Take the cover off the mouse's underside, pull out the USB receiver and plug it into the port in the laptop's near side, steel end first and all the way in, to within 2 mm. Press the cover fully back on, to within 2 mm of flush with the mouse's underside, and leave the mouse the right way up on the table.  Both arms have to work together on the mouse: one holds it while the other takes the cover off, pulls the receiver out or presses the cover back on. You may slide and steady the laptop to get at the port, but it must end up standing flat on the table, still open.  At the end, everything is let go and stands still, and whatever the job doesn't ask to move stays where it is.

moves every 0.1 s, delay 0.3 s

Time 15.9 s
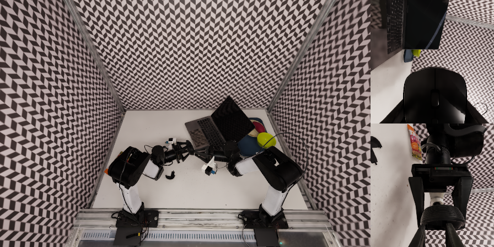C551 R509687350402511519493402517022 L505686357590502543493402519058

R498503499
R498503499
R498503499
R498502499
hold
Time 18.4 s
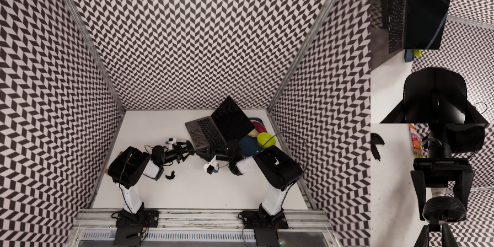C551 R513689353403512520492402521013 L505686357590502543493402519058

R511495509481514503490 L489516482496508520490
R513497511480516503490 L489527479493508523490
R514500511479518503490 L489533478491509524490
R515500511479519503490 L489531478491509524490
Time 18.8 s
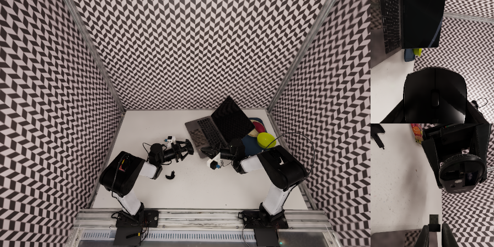C551 R520692358406519529495409542013 L503681355591507541502401512058

R516499511480519504490 L488528478492510524490
R516500511481519504490 L487527476492510524490
R516501510481520505490 L487526474492510523490
R517501509481520505490 L486526473492510523490
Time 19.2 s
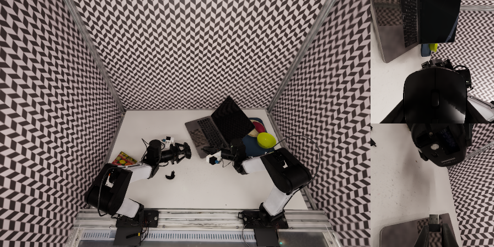C551 R524694360412526540504421561013 L500685351590527535523404514058

R518500509482521505490 L484524473492509523490
R518499508483521506490 L483522473493509523490
R519499507483521506490 L483521472493508524490
R520500506483522506490 L483520472493509524490
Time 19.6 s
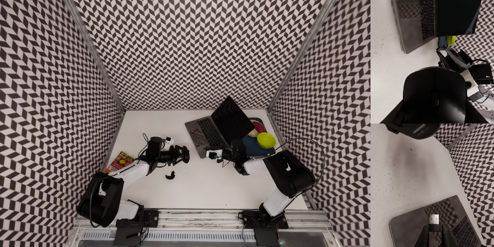C551 R528698362419533548516434573013 L498689347586542528540409513058

R520500506484522506490 L482519471493509524490
R521501505485523507490 L483518470493509523490
R522502504486523507490 L482517469493509523490
R523501503486524507490 L482516469493509523490
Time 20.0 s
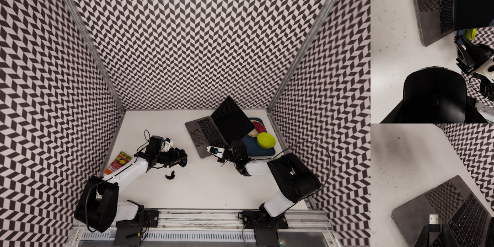C551 R533700364428541556534449579013 L494692343578559523558419511058

R523499504487524508490 L481514470493509524490
R523498504488524508490 L480513470494508524490
R524500503489525508490 L479513470494508524490
R526500501489526508490 L478513469493508524490
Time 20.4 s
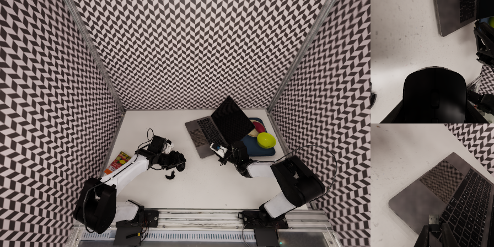C551 R540704364441550564555467577013 L491695337565575516575434506058

R527499500490526508490 L477512470493508524490
R527498500492526508490 L476511470493508524490
R527498499492526508490 L475512470493508524490
R528499498493527507490 L475512470493507525490
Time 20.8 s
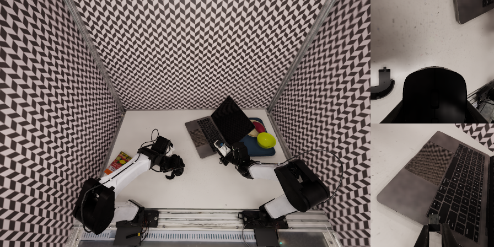C551 R546707363455557568573480565013 L488698332550586511586450500058

R529498497494528507490 L474512470493507526490
R530498496495528507490 L473511470493507526490
R531498496496529507490 L472512471492507526490
R527504500497526507490 L471512471492506527490
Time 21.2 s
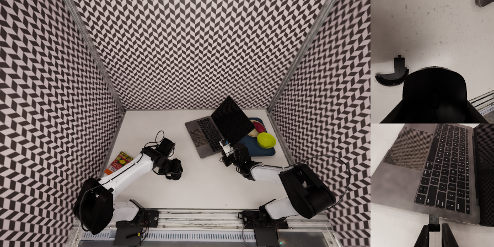C551 R553709361469563571588491547013 L485700327534594508594466494058

R522509504499523506490 L471510472492506526490
R516508505500517505490 L473507476493504522490
R510508507502511503490 L475509480493502518490
R505501509505507503490 L477512483493500514490
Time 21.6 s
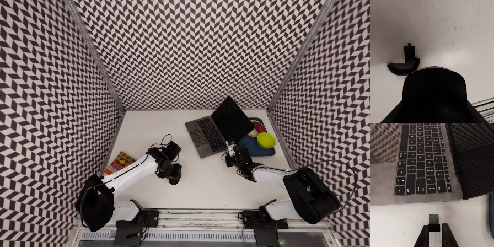C551 R560711360484567572597498524013 L482702322518598506598483486058

R502499511506504503490 L479514484493500513490
R501497511506503503490 L480515483493500512490
R500495512507502503490 L481516482493500512490
R500495512507502502490 L481516482493500511490
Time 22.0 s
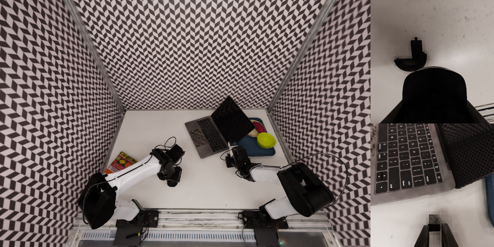C551 R563716359489570570599499517013 L480704321510599506598491484058

R500495512507502502490 L481515483493500511490
R500494511506502502490 L481514483493499510490
R500492511507502502490 L481511483493499510490
R500490511507502502490 L482509483493499510490
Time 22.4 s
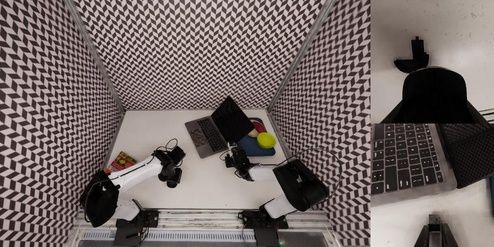C551 R562718360489570570599499516013 L479707320508600506598493483058

R501490510507502502490 L482507484493499510490
R501490509506502502490 L482507483493499509490
R501490509506502502490 L481507483492499509490
R501492508505501502490 L481506483492499509490
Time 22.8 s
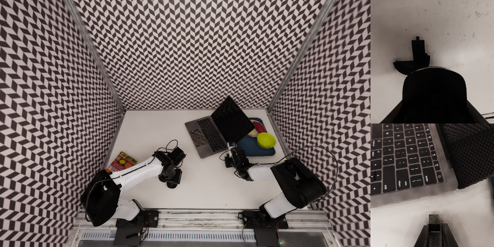C551 R562719361489570571599499516013 L479708320507600506598494483058

R500494506504501502490 L482505484493500509490
R500496503 L485504486494500508490
L488503488495500506490
R502501499 L492501491496500504490
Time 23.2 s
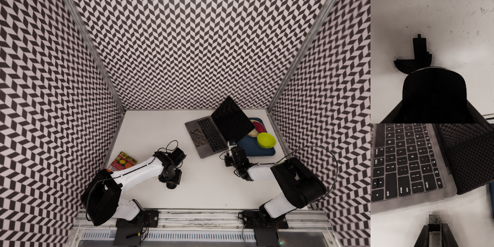C551 R562717363488566574599500516013 L478709319504600504599496483058

R502501499 L495500495497500502490
R501501499 L498500498
hold
hold
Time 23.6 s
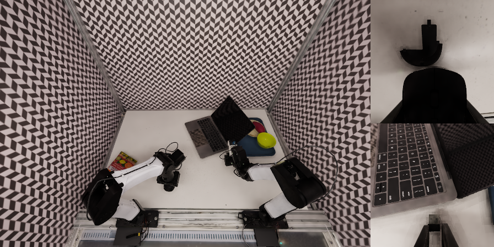C551 R562716363488565575599500515013 L475710316499600500599501483058

L502499501
L502499501
L502499501
L502499501
L502499501
L502499501
L502499501
L502499501
R498504500 L500502515504500498490
R496508501 L499504529507500498490
R496508501 L500504527506500498490
R494506504 L500504531508501498490
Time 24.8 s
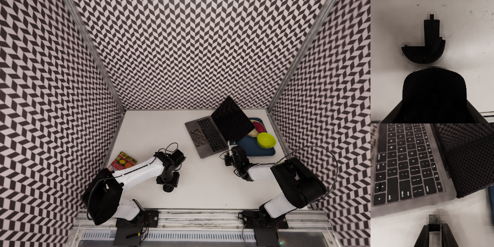C551 R562716363488566575599501515013 L474710316498600499599501483058

R493501507 L502503533509502498490
R492500508503499501490 L501502535510501497490
R492500506 L502501528508502498490
R492500504 L503501524507502499490
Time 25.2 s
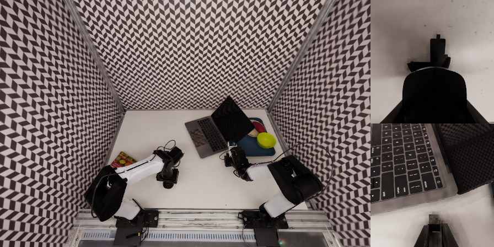C551 R562719363489567573599500514013 L474712322500600501599500485058

R493500503 L504502522505502499490
R493500502 L503503522505501500490
R493500502 L502503521505501500490
R493500502 L503502519505501499490
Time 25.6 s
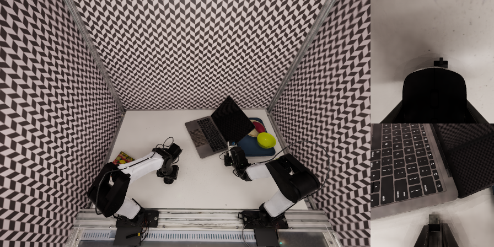C551 R562719364489565575599501514013 L474714328502600506599499484058

R494500502 L502501518504501499490
R496500502 L502501518504500499490
R498500501 L503501517504500500490
L503500514504501500490
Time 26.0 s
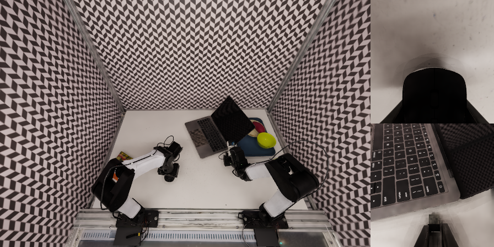C551 R561719364489565575599500514013 L474716332502600506599499484058

L502499511504501500490
L501498510504501500490
L500498509504500500490
L500498509504500500490
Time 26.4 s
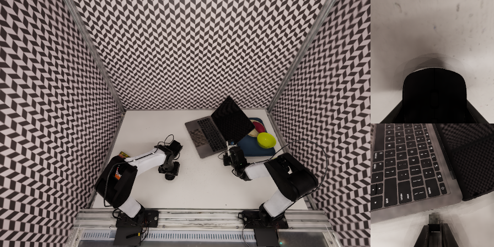C551 R560719365489565575599500515013 L475717334502600507599499484058

L500498509503500500490
L500498507
L500499505
L500500503
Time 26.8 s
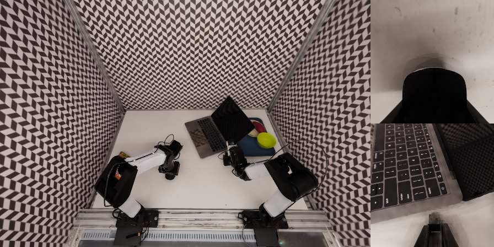C551 R560719365489565575599500515013 L475716335502600508599499484058

hold
hold
hold
hold
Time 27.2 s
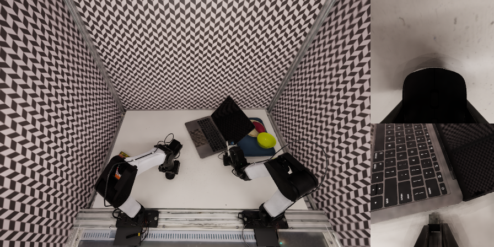C551 R560719365489565575599500515013 L475716336502600510599499483058

hold
R497500500 L500501499
R495499501499499501490 L500502499
R495499501 L500503499
R497500502 L500504498
R498500502 L499505498
R498499503 L499505498499500501490
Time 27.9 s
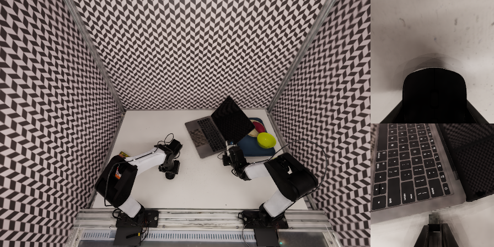C551 R559719365487566575599501516013 L475716336502599510599500483058

R497499502 L498505497
R496498501 L498505496
R495498500 L498504497
R494498500 L499504497
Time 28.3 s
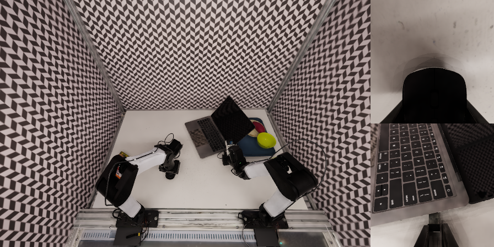C551 R558719365487566574599501516013 L475717337502600510599500483058

R494498500 L499505497
R494497500 L498506496498500501490
R494496500 L498506496
R495496501 L498507496
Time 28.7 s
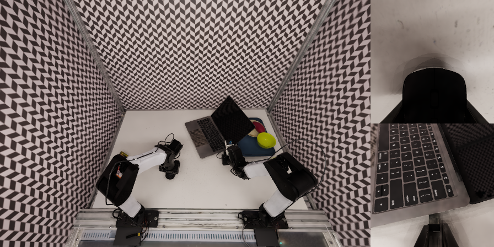C551 R558719365489566574599500515013 L475717337502600510599500483058

R495496501 L498507496
R494496501 L498507496
R494496501 L498507496
R494496501 L498507496
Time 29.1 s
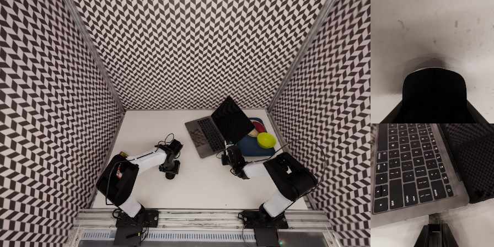C551 R558719365489566574599499515013 L475717337502600510599500483058

R495496501 L498507496
R495496501 L498507496
R495496501 L498506496
R495496501 L499506496
R495496501 L498507496
